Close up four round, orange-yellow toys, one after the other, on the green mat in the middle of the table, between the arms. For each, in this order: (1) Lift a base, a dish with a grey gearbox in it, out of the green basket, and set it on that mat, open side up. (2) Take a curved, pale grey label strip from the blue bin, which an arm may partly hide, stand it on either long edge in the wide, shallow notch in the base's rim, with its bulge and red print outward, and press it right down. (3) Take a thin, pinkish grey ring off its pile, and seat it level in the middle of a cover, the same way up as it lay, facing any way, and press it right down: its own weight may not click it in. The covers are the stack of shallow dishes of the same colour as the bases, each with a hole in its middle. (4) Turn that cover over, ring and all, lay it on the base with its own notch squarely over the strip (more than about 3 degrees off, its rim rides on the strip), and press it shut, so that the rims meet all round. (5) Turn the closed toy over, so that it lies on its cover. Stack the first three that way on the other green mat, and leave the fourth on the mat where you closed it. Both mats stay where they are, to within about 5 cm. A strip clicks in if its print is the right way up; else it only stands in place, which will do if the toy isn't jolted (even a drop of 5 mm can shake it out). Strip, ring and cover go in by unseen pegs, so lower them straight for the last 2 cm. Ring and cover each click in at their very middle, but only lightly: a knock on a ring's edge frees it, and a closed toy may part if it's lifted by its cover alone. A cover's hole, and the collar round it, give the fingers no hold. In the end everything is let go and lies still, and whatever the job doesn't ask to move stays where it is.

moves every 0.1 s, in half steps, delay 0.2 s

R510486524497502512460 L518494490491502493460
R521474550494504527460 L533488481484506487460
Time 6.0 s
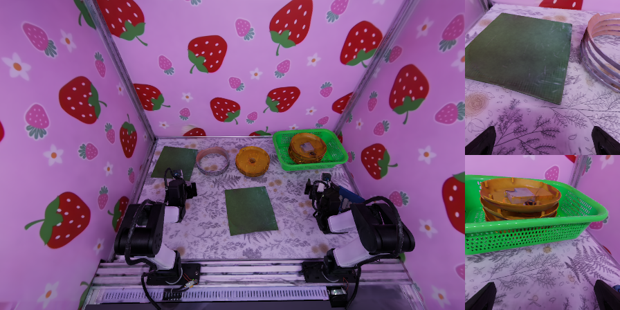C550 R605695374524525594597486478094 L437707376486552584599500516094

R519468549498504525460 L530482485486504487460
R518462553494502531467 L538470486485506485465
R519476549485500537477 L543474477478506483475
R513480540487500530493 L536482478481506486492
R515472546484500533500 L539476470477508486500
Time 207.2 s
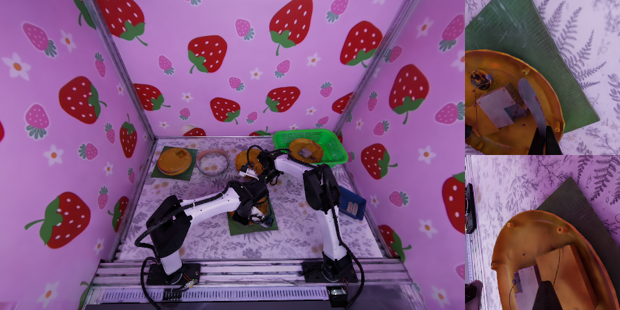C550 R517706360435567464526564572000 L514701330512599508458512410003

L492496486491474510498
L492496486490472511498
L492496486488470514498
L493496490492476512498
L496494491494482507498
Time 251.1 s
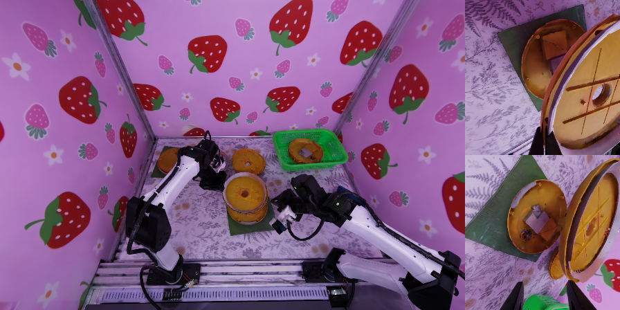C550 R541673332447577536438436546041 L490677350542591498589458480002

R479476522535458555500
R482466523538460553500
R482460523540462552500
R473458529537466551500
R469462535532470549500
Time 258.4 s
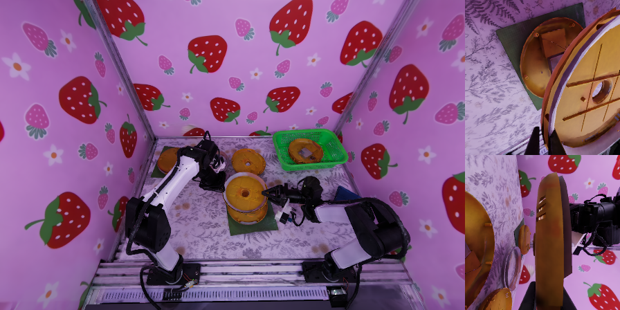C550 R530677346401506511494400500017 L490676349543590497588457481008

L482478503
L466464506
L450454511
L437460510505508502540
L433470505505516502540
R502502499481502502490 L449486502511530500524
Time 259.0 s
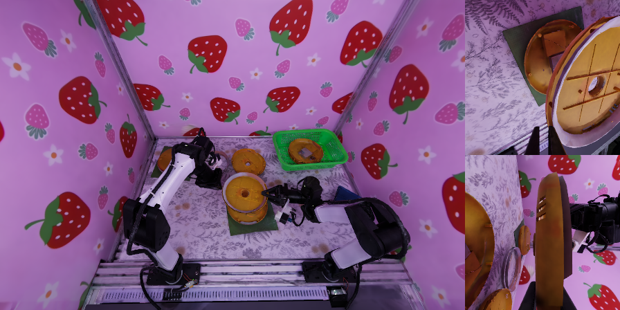C550 R530677346401506510494400500017 L485671350544590498588457481017

R502502499460502504490 L466496502516540497500
R502502499423504509490 L481506502522550495500
R502502499394506511490 L487510506526552495500
R502502499375506513490 L485514506528552494500
R502502499365508515490 L486516508530552494500
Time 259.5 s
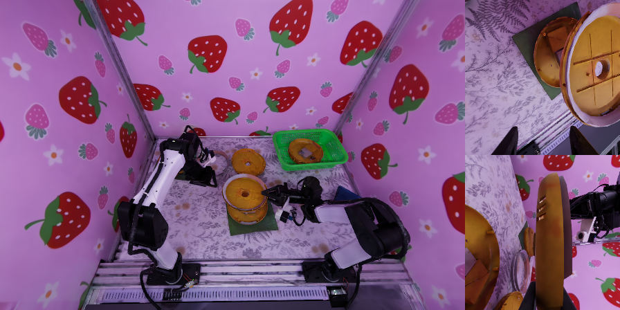C550 R530677346401506510496402521017 L477668351545589498582457463050

R502502499358508515490 L487512510532552493500
R502502499356508514490 L488512512534552492500
R502502499354508515490 L488512512535552491500
R502502499354508515490 L488512512535552491500
R502502499354508515490 L488510512536552493500
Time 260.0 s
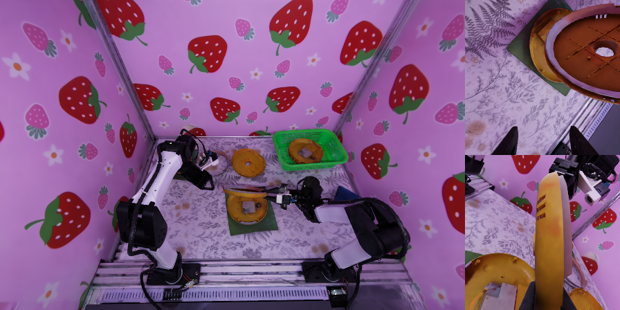C550 R530677346401506510506447585017 L475671351549587497565462434050

R502502499354508515490 L490510511536552493500
R502502499354508515490 L489512509536550493500
R502502499354508515490 L489512509536550493500
R502502499354508515490 L489510509538550492500
R502502499354508515490 L490510511538550492500
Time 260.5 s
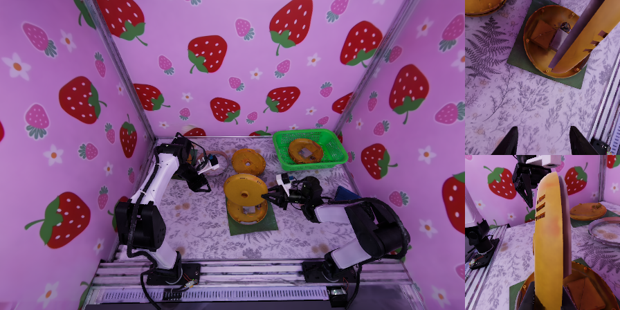C550 R530677346401506510512531594017 L473673352552585499540474412050

R502502499354508515490 L489510509538548492500
R502502499356508514490 L489510509538548492500
R502502499377506512490 L492506508528536494500
R502500499396506512490 L496502506520524496500
R506524504433504507490 L500502504510512498500
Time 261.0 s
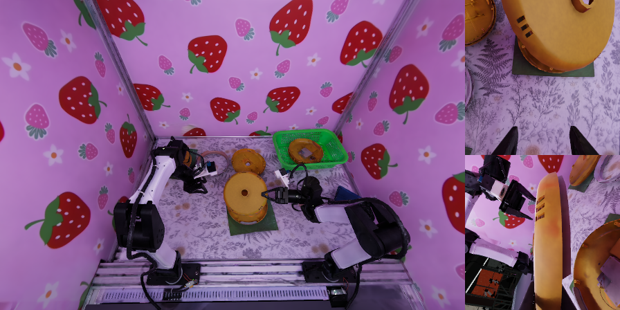C550 R530677346401507510510593536017 L471675353556583501513493401050

R511544506462502503490 L499502503506506498500
R514556507483500501490
R513536501
R513520501507498501490
R513512499512498503490
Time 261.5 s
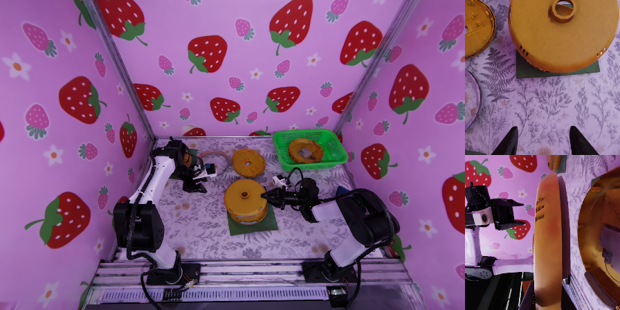C550 R530685347401510510509599495017 L471675354557582503506500400050

R513518499512498502490
R512522497512498502490
R509516496512498502490
R509512496513498501490
R510512498513498501490
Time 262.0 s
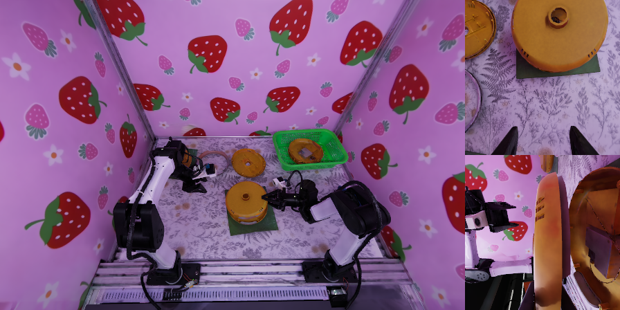C550 R532690348401510510510599493017 L471675354558582503505500400050

R510512498513496501490
R510512498512496502490
R507506497512496502490
R505498496512498503490
R505494496512498503490
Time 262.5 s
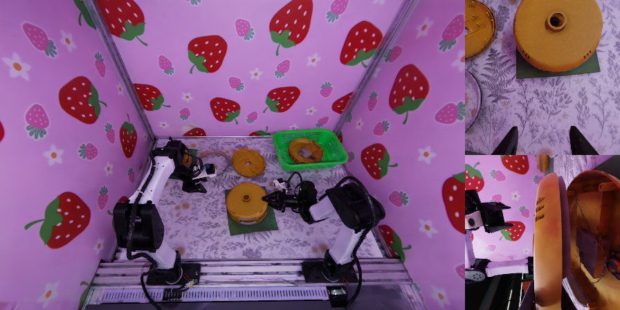C550 R533694348401511509510599493017 L471675354558582503505500400050

R505494496512498502490
R505496496510498502490
R505498496509498501490
R505498496507498501490
R505500496
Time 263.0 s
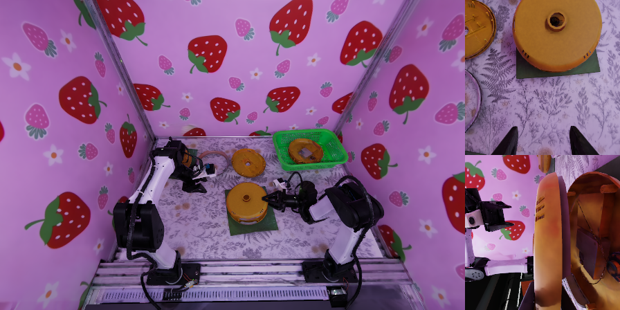C550 R533693348401510509510599496017 L471675354558582503505500400050

hold
hold
hold
hold
hold
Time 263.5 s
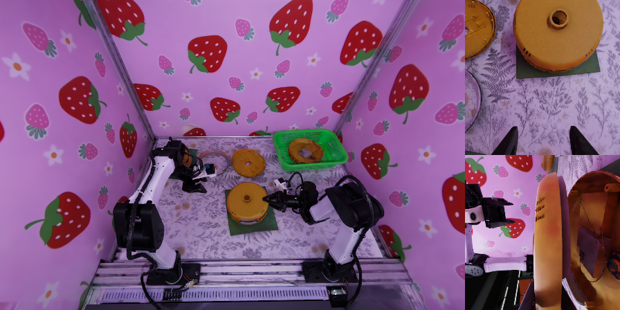C550 R533693347401509509509600499017 L471675354558582503505500400050

R501506502
R502512504501500502490
R502518504
R501518502
R501512502
R501510502
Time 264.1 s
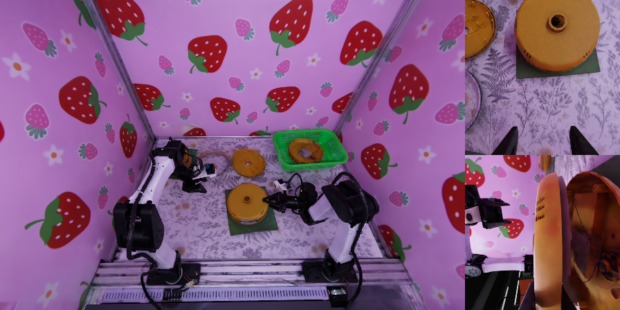C550 R534696348401509509509600498017 L471675354558582503505500400050

R501514502
R498516501
R498510501
R499502503
R499498503
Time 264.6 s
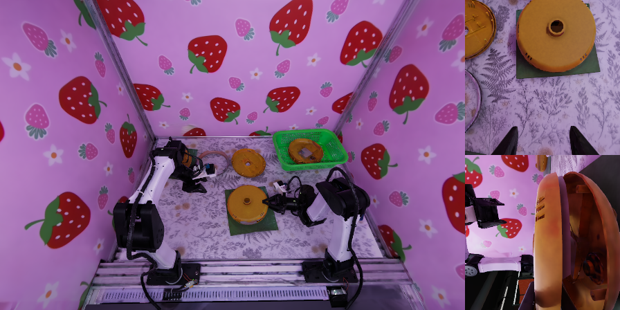C550 R534700347401509509509600499017 L471675354558582503505500400050

R499500503
R498500501498500501517
R498500501498500501518
R499498503498500501515
hold
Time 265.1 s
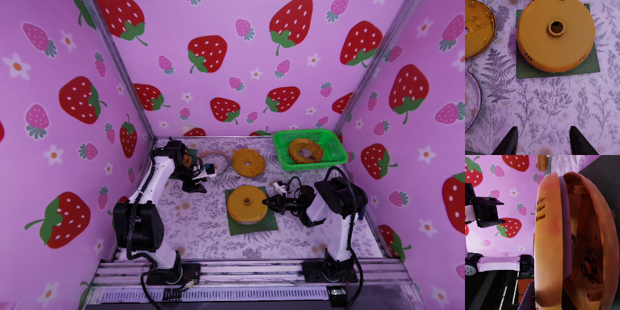C550 R534700347401508509509600501025 L471675354558582503505500400050

hold
hold
R501502502497500497500
R501504502498500494500
R503504501499500492500
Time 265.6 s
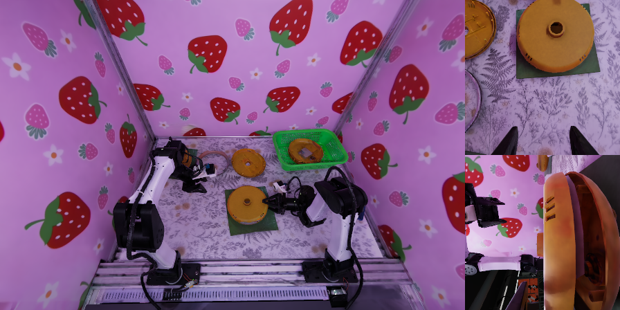C550 R534700347401508509508600500033 L471675354558582503505500400050

R503498503501500493500
R504496505503500492500
R504500505502500490500
R503502503501500491500
R505502502501500491500
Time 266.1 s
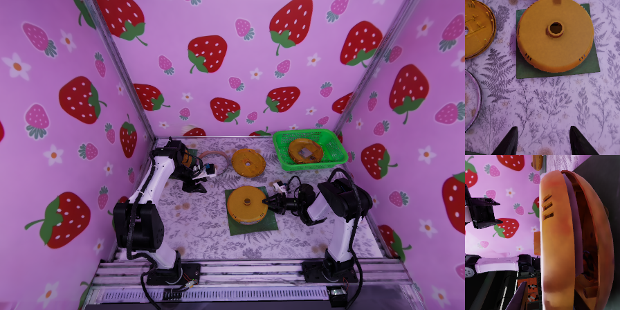C550 R534701347401512508512599498033 L471675354558582503505500400050

R505504502500500489500
R505504502500502489500
R508502503502502490500
R512504503502502490500
R515504504500502489500
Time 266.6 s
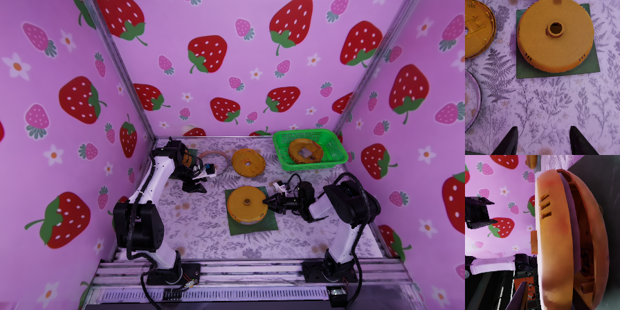C550 R535701347402517506517599497033 L471675354558582503505500400050

R517500504502502490500
R516500502502502490500
R517502499501502491500
R515502500501502491500 L527512497
R515502500501500491500 L555522496
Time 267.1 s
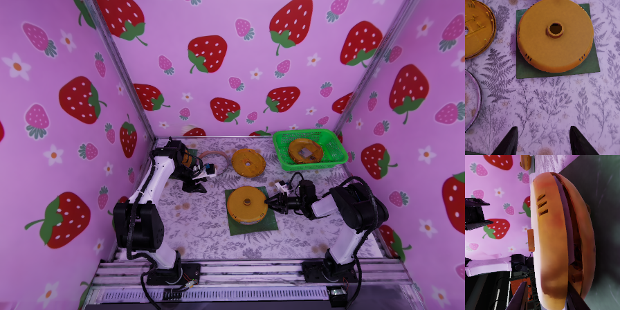C550 R537702347403522507521598497033 L471675354558582503505500400050

R513500499501500493500 L570528496
R513500499501500493500 L581522500
R512500497501500493500 L579518507509496501500
R513498499501500493500 L574516510509494501500
R513496499501500493500 L578514510511494500500
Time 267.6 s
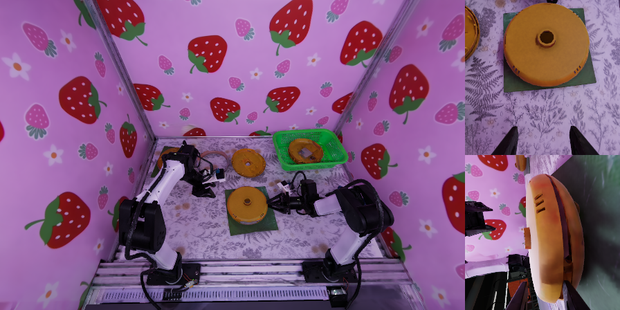C550 R540703347403525507525597496033 L482682351558582498503495400050

R513498499501500493500 L579516512511492500500
R513498499501500493500 L577516512511492500500
R513498499501500491500 L580518514511492500500
R514498498501500491500 L579522516508492499500
R512496497501500493500 L576526515506494499500
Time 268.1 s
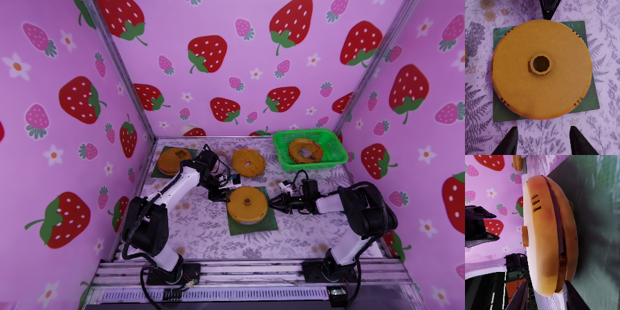C550 R542703347404528507527596496033 L496686349557582498503496400050

R509498496499500494500 L555520516506494499500
R507500495 L546516515507494501500
R504498498 L541510515509494501500
R504496500 L542512512508494499500
R503494503 L540512511506496499500
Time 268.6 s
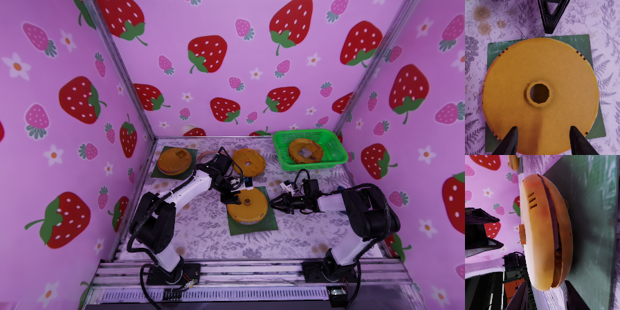C550 R543703347405530506530595496033 L508691348557582499504496400050

R503494503 L533510512506496499500
L530508513506496499500
L529504512508498499500
L529502512508498499500
L529502512508498499500
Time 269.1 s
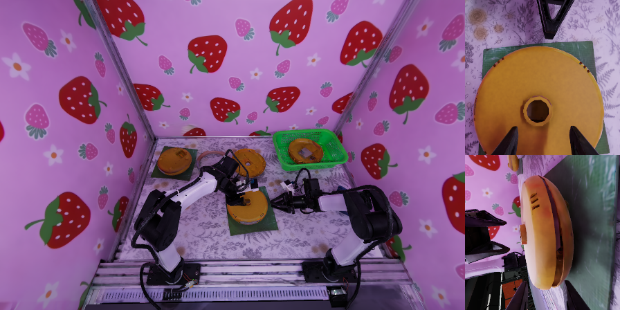C550 R544702347405531507531595497033 L514694348557582500505496400050

L524502511508498499500
L521500513508498499500
L514498513508498499500
L512498512507500501500
L512498512507500501500
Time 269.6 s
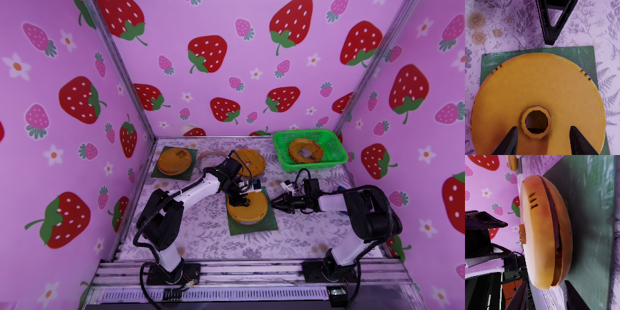C550 R544702347405532507532595496033 L516694348558582500506496400050

L511498510507500501500
L511494510508500499500
L509490511507500497500
L507490510506500498500
L505492507
